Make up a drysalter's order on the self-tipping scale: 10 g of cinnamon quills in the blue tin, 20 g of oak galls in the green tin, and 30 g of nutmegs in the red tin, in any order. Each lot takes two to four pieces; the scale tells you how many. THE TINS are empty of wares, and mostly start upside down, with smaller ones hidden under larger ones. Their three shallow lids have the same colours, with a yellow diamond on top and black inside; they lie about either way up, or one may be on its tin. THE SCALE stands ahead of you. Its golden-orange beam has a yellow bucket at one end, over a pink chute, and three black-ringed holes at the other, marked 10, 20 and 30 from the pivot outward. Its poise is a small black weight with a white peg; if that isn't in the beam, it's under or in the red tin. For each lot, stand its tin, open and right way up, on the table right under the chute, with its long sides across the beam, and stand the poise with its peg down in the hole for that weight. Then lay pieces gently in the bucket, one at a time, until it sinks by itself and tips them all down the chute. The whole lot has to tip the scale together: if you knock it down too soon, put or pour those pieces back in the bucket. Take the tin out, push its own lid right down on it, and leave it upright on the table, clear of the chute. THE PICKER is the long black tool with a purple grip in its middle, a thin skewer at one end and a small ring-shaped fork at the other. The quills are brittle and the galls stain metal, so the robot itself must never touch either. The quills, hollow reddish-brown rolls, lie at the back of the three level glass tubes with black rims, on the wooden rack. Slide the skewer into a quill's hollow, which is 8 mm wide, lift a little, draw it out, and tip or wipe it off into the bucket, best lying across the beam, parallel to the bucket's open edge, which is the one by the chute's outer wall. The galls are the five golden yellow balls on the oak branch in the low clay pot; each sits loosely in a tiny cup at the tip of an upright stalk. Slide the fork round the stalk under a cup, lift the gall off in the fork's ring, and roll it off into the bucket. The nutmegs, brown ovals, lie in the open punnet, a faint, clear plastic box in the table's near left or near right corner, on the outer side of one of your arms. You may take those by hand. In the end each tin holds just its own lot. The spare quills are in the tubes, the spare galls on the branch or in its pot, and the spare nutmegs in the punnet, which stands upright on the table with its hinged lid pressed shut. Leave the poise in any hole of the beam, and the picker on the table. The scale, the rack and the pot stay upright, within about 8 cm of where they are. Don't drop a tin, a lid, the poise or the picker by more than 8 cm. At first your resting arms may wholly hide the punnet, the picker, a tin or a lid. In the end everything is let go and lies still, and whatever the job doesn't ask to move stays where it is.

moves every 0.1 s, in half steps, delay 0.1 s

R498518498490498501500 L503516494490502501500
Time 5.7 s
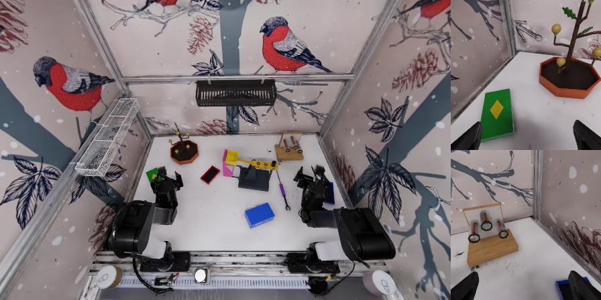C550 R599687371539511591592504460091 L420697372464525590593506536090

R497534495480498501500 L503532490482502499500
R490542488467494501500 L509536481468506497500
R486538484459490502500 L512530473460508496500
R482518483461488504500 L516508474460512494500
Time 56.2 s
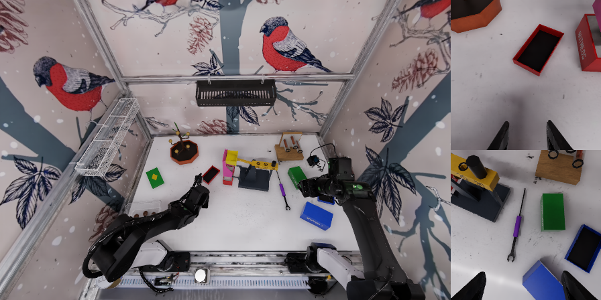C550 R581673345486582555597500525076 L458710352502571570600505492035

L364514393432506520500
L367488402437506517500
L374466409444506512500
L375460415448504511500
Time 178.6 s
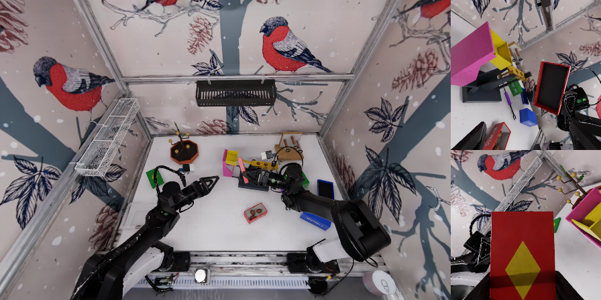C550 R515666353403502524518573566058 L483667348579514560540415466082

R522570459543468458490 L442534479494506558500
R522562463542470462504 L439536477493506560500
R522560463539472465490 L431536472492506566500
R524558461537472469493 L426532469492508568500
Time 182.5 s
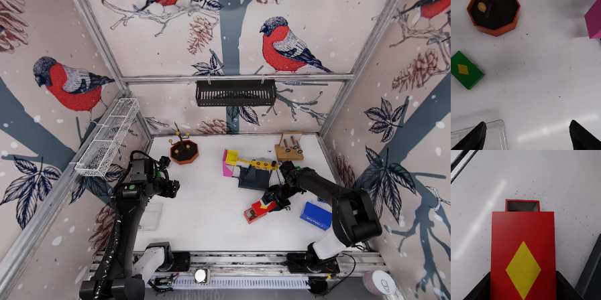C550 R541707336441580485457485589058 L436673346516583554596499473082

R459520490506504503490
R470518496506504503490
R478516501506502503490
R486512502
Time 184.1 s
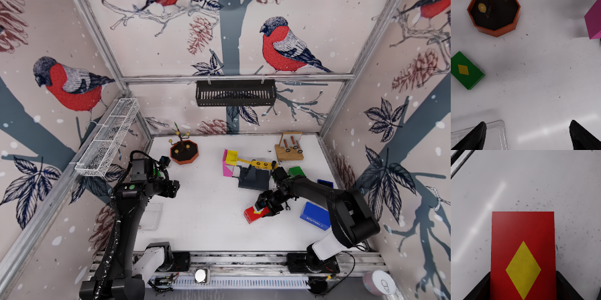C550 R535712333441579485458485589058 L436673346516583554596500473082

hold
R498500502
R495500503
R491500505
R487500508
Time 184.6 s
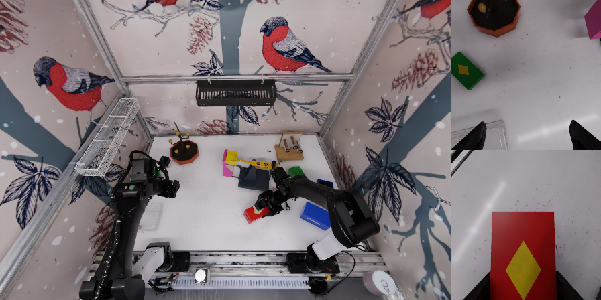C550 R534713333441580485457485589058 L436673346516583554596500473082

R482500510
R480498511
R482498512
R486498512
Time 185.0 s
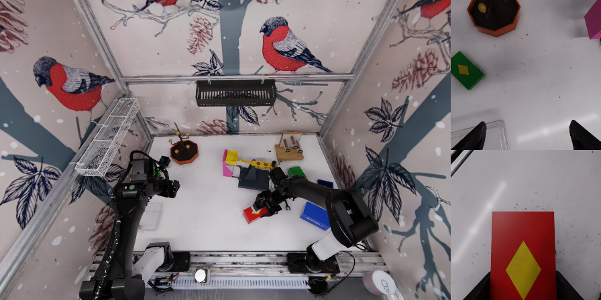C550 R532713332441580485457485589058 L436673346516583554596500473082

R492502511
R497506510
R501510506499500494490
R504516501494500487490
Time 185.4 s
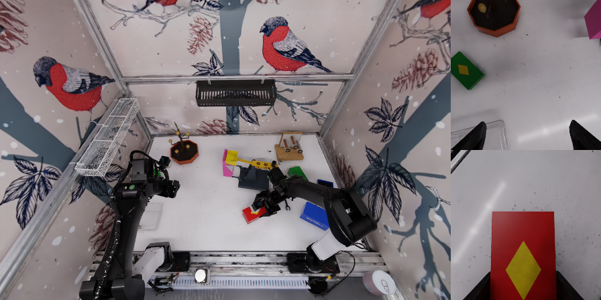C550 R532714333442580485457486589058 L436673346516583554596500473082

R506518499491500480490
R507518497487500478490
R508518499487500476490
R508518499487500476490
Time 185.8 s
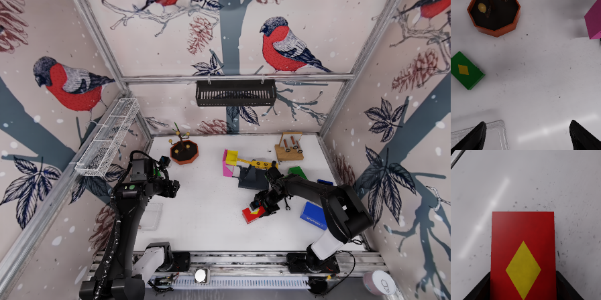C550 R532715333448583481457493590058 L436673346516583554596500473082

R504516501492498483490
R501514504496498487490
R499512504497498492490
R499512504499498494490
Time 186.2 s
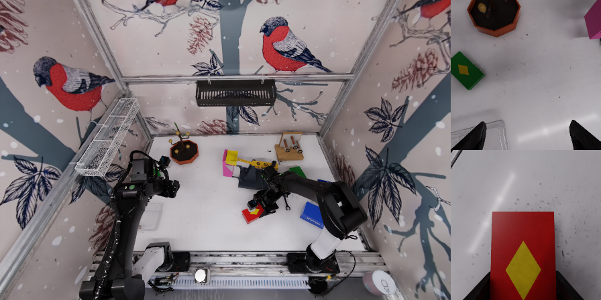C550 R532716333453586479456499590058 L436673346516583554596500473082

R501510504
R501510504
R501510504
R501510504
R502510502
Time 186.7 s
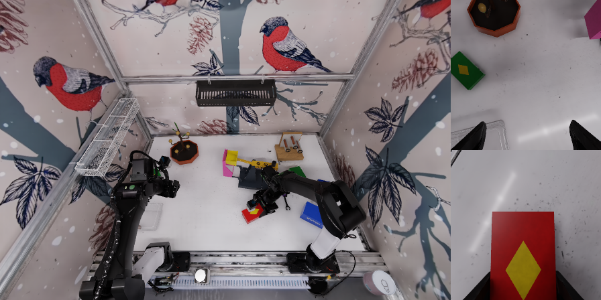C550 R531716333454586478456499590058 L436673346516583554596500473082

R504510503
R504510503
R504510503501498496521
R504510503499498496521
R504508499497498495515
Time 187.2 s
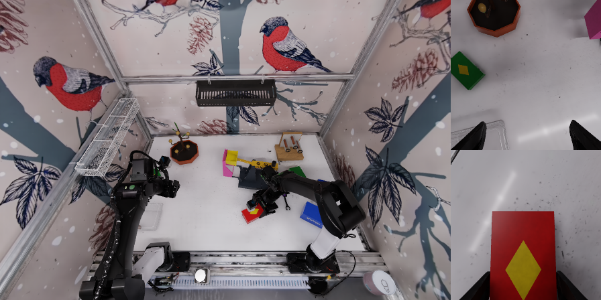C550 R532717333455587478456500590077 L436673346516583554596500473082

R505500493
R506474489496500499500
R508454485492500497500
R518432486495504495500
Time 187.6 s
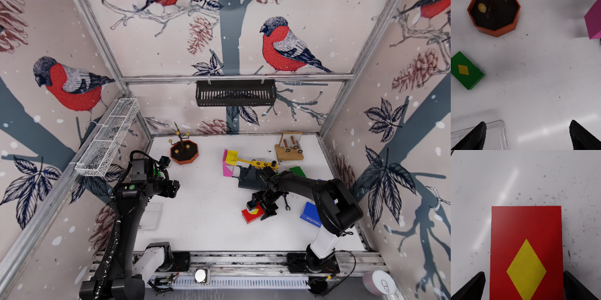C550 R533718332457587475456504590077 L436673346516583554596500473082

R525414496499510494500
R559420495502522488500
R592438493501536482500
R638460486496552471512
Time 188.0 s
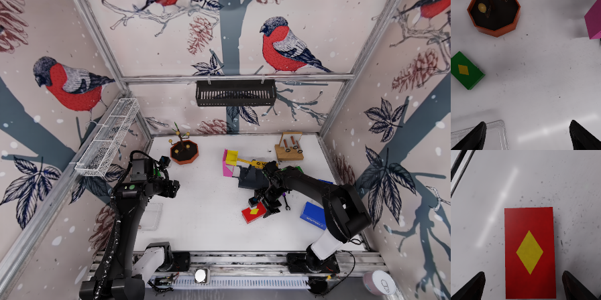C550 R538707334459589482463502593077 L436673346516583554596500473082

R664476473493560465512
R677484463491564462507
R680486460491566462500
R677486461493566465500
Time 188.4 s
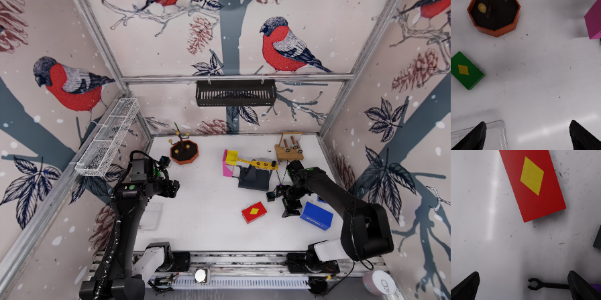C550 R564704333470595494497505600089 L436673346516583554596500473082

R671484462495566465500
R655484466496560469500
R636484467498554473500
R607486471499544480500
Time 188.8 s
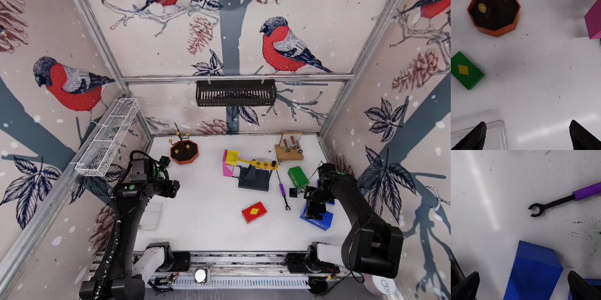C550 R591702330485599503535503594089 L436673346516583554596500473082

R588486479500536484500
R559484484502524488500
R540484492503516492500
R521484497503508494500
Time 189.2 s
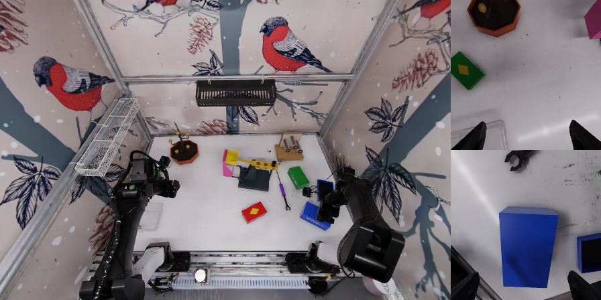C550 R601702327492600503550502586089 L436673346516583554596500473082

R512484500505504497500
R508486499
R506486499
R506486499
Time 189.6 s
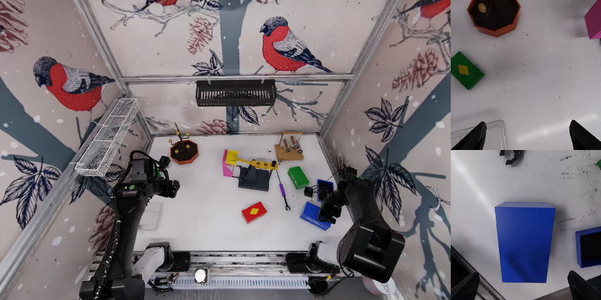C550 R602702327492600503551501586089 L436673346516583554596500473082

R504486501
R504488501
R500492498
R501496496
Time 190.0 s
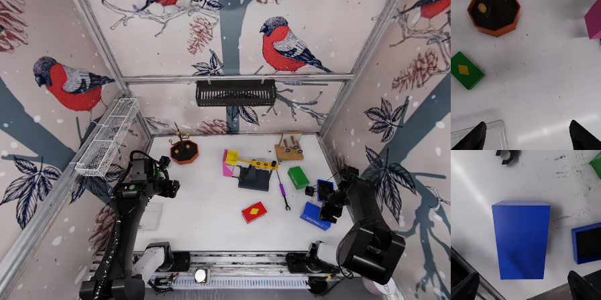C550 R603700327494600505552499585089 L436673346516583554596500473082

hold
hold
hold
hold
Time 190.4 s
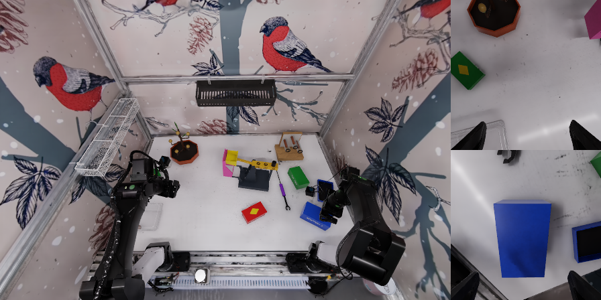C550 R603700327493600505552499586089 L436673346516583554596500473082

hold
R503502508502500500500
R506504515506502499500
R505528523508502497500
R506552529511502496500
R499576522507502497500
R494588515504502501500
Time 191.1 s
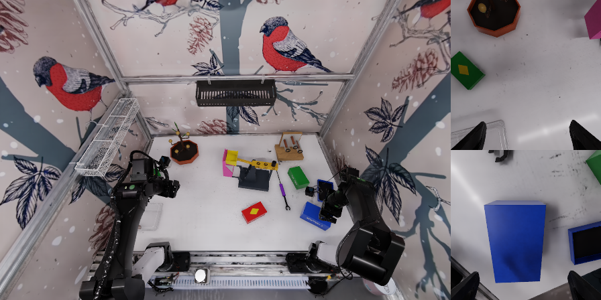C550 R604705328495600508552496585089 L436673346516583554596500473082

R491576509500502502500
R489560504498502502500
R490538503
R490528499498502502500
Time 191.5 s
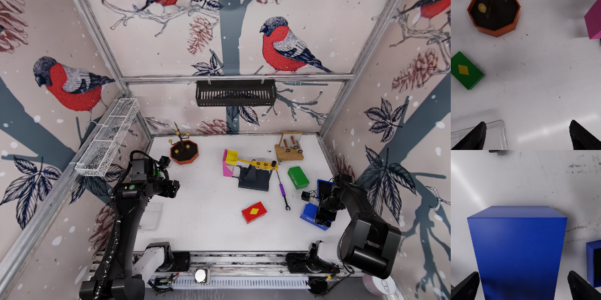C550 R603714328494600506552498586089 L436673346516583554596500473082

R492520497
R492516497
R492516497
R492516497
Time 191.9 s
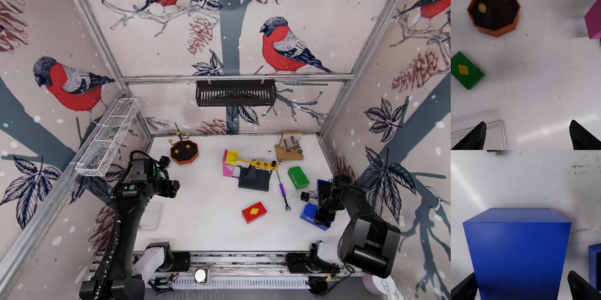C550 R603714328494600506552498586089 L436673346516583554596500473082

R492516497
R492516497
R492512497
R496506499
hold
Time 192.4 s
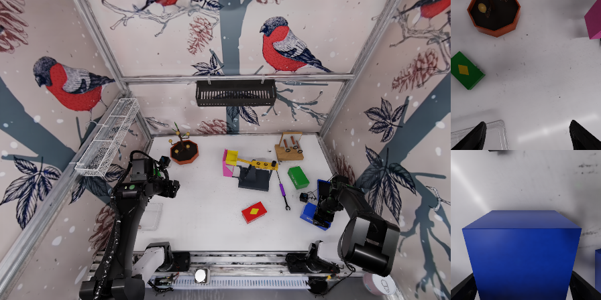C550 R602716327493600505552500585089 L436673346516583554596500473082

hold
hold
hold
hold
R498500498500498502473
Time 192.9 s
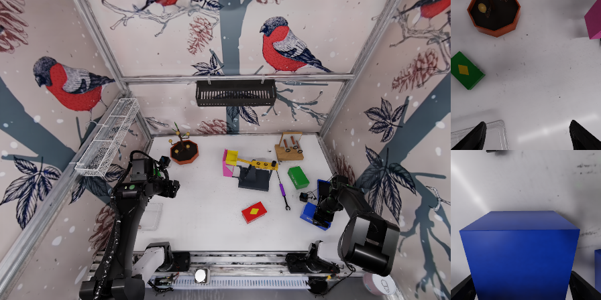C550 R602716328493600505553499585089 L436673346516583554596500473082

R498500500500498502473
R498500498500498502484
R500500500500500500493
R500500500500500500493
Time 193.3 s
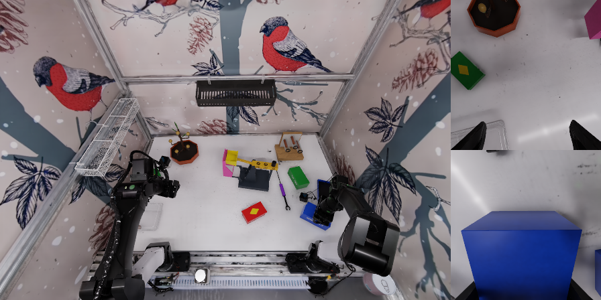C550 R602716328493600505553500585069 L436673346516583554596500473082

R500500500500500502493
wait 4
R495498493498498502490 L502502498498498498507
R492496487493498503490 L505504495497498495507
R490474488495500505490 L516506490487492490500
R489452490497502506490 L525510483478488483500
R481434521516506504490 L546510478464482472500
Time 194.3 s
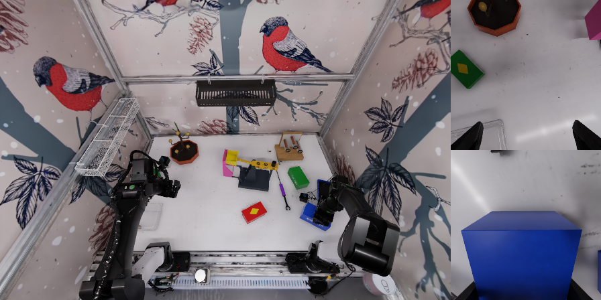C550 R601715326491600502553503585069 L437673346517583553597496475089

R476424555536508499490 L562514475453478465500
R441424584555504500490 L581512471442476457500
R416428603566500504490 L591510469434474454500
R385430610572494508490 L595508470430472451500
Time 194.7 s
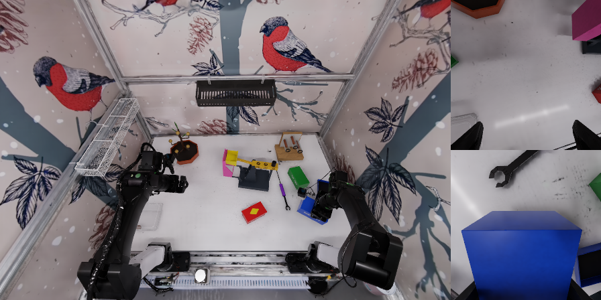C550 R593705335492597522550485585069 L448673345528589536596475486089

R370432604571492510490 L599506470430472451500
R353428592571494514490 L600504468430474453500
R350418583574498517490 L599500470428474453500
R349404567581506526490 L601496472428476453500
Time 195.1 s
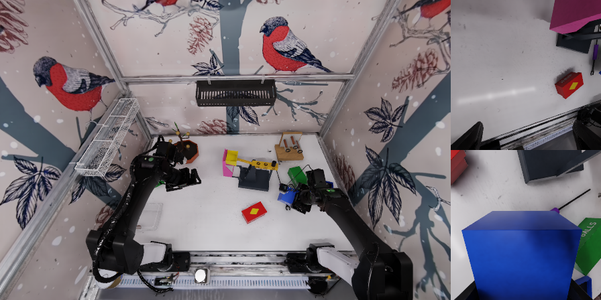C550 R568700344481587545538464585069 L463673344546588513588453507089

R350392559586512537490 L601494474428476455500
R349378540585518553490 L601492474428476455500
R348366528583522569490 L599490476426478455500
R357368511573522579490 L592490479429480459500
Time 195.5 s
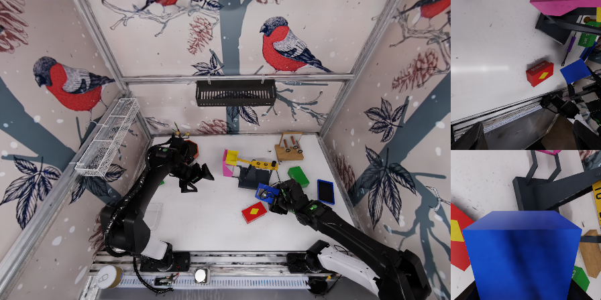C550 R541694342466567566537445575069 L478672344563577493575441531089

R366372501562522586490 L587490482433482462500
R385394497547520580490 L575492485442486469500
R396414493536518572490 L563494487449488474500
R420436494526514558490 L546498489460492482500
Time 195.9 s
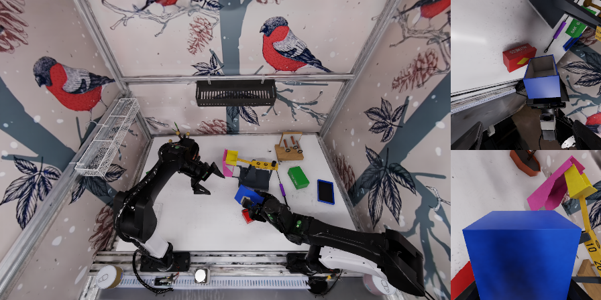C550 R520691336451545575548442566069 L489672343575563480563441551089

R438450495520512545490 L534500487468494487500
R465452505513512534490 L520502487477498493500
R478452509512510528490 L510506487482500495500
R490448513510510526490 L506508487484500498500
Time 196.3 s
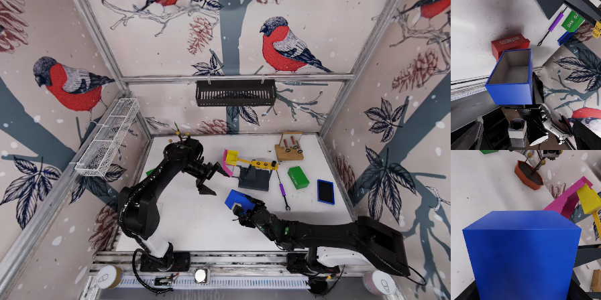C550 R513693333448540575550443565069 L493672343578558477559442556089

R492446513510510526490 L504508488486500498500
R494448513511510524490 L504508486486500500500
R494448513511510524490 L502508486486500500500
R494448513509510524490 L502508486486500500500
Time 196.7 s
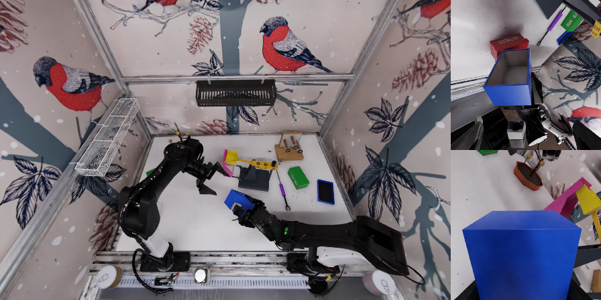C550 R513693334448540576551443565069 L493671343579557477559442556089

R494450511509508524490 L502508486486500500500
R492452511509508522490 L502508488488500500500
R493456509507506519490 L499506490492500501500
R493464507506504515490 L499506492
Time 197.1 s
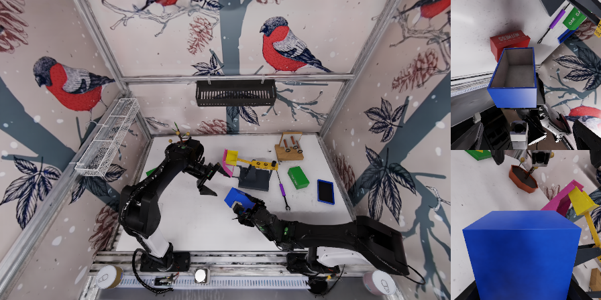C550 R513690335449535578556444562069 L494672342579556474559444559089

R495474505504502511490 L499504496
R495484503503500507490
R496490501
R496496499
